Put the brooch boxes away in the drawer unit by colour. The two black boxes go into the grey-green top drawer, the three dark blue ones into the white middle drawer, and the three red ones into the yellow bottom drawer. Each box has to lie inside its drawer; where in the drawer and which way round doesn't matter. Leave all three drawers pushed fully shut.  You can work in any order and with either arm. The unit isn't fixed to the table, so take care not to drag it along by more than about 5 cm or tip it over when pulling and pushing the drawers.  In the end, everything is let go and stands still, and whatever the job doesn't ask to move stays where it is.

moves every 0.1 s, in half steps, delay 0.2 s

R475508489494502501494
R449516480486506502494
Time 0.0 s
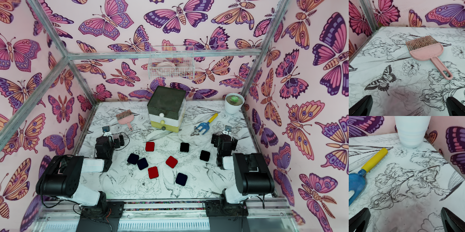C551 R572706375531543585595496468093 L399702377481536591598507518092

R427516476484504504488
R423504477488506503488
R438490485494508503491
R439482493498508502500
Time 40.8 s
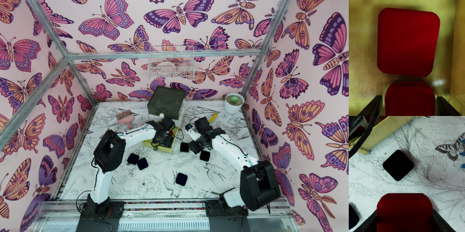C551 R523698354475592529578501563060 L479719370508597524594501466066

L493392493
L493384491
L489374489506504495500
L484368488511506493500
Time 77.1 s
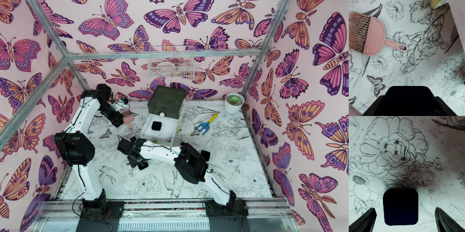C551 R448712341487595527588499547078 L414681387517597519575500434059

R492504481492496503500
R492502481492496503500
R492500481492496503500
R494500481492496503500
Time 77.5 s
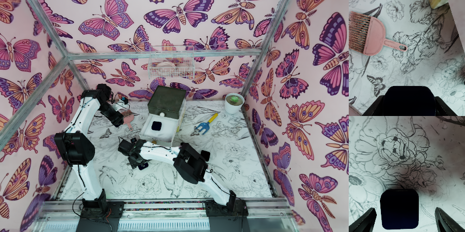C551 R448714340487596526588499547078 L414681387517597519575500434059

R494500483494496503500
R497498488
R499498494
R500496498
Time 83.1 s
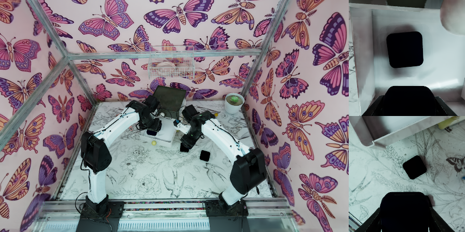C551 R515684353481597513562502579058 L464689377510597524597496476059

R517466490507482507500 L491528511507496505500
R511466491507486507500 L491524507505496506500
R509466493507490507500 L489522505503496508500
R513466494507492507500 L484526500501496508500
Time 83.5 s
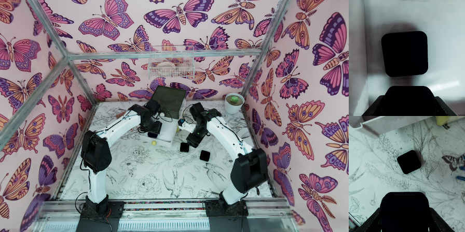C551 R520685354479597511555503583058 L465695378510596525597496476059

R514466496507492505500 L484528498501496508500
R512466499507492505500 L481532496499496510500
R510464499507494507500 L483528496499496508500
R506464499507494507500 L484522500501496508500
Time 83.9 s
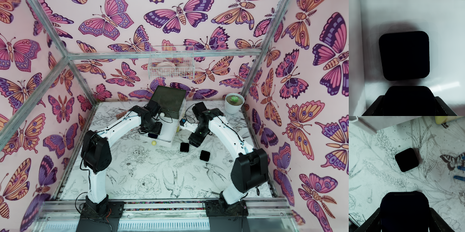C551 R523685355479597510553503585058 L465698378510596525597496476059

R502464498507496507500 L484518500501496508500
R496464496507496507500 L486514500501496508500
R494464497507496507500 L486512500501496508500
R494464497507496507500 L486512500501496508500
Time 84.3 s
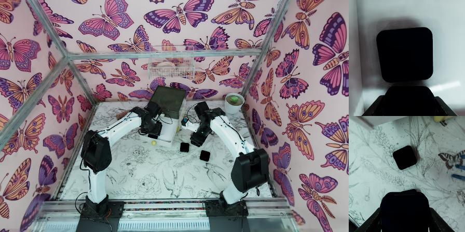C551 R525685356479597510552502585058 L465699378510597524597496476059

R494464497507496507500 L484512500501496508500
R496468496507498507500 L486512500501496508500
R498476496505498506500 L490508499501498506500
R500482496 L496504500
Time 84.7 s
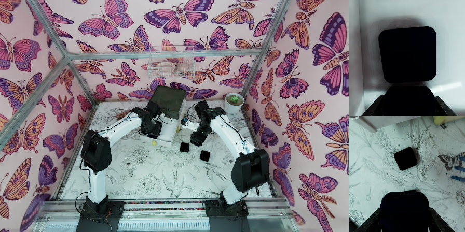C551 R524683356477597511551503586058 L464700378508597524597498477059

R500492498
hold
hold
hold
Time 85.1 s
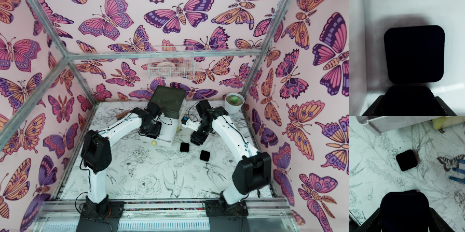C551 R524680355475596512550502586058 L463701378506597525598500478059

R500502500500502498504 L500502498498500500514
L500500498498500500511
L497496492496500500506
L495494489494500503500
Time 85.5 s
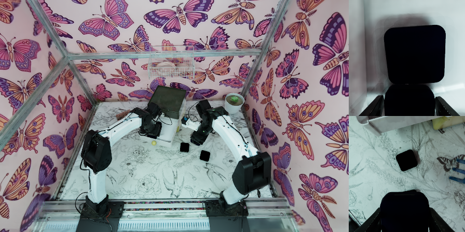C551 R524680355475596512550502586058 L463701378506597525598500478067

L490470481491500505500
L487448475489500505500
R491500505500500498500 L490418483494502503500
R477498509500498498500 L492404487
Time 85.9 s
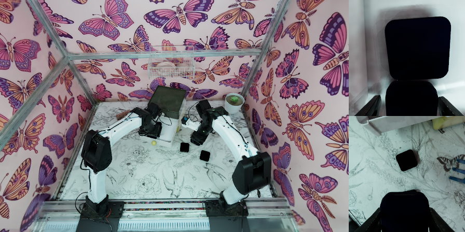C551 R524680355475596512550502586058 L462700376504597522598501478070

R467496512498496498500 L494400487500504500500
R452498520498492498500 L491400477506508497500
R444504525494492497500 L486408465512512497500
R440506525494490497500 L483406460515516494500
